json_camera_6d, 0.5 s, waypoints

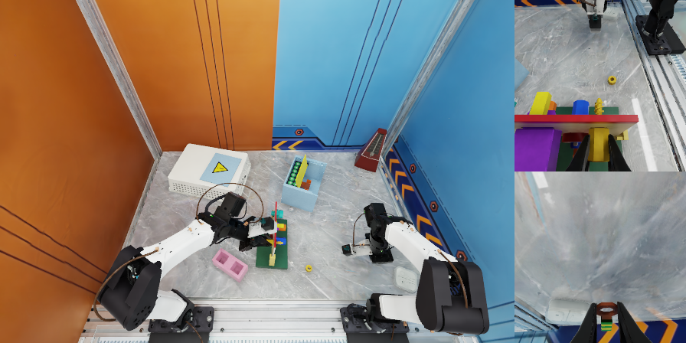R 432 303 855, 31 61 73, 4 -78 63, 22. L 34 232 791, 81 42 41, -8 76 -64, 18. Camera 900, 0 -64 -77
{"right": {"position": [0.432, 0.303, 0.855], "rotation": [-0.949, 0.164, 0.269, 0.044, -0.776, 0.629], "gripper": 0.022}, "left": {"position": [0.034, 0.232, 0.791], "rotation": [0.578, -0.489, -0.653, -0.076, 0.765, -0.640], "gripper": 0.018}}

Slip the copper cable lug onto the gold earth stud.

{"right": {"position": [0.431, 0.302, 0.843], "rotation": [-0.951, 0.165, 0.263, 0.047, -0.761, 0.647], "gripper": 0.000}, "left": {"position": [0.034, 0.232, 0.791], "rotation": [0.569, -0.488, -0.661, -0.077, 0.770, -0.634], "gripper": 0.000}}
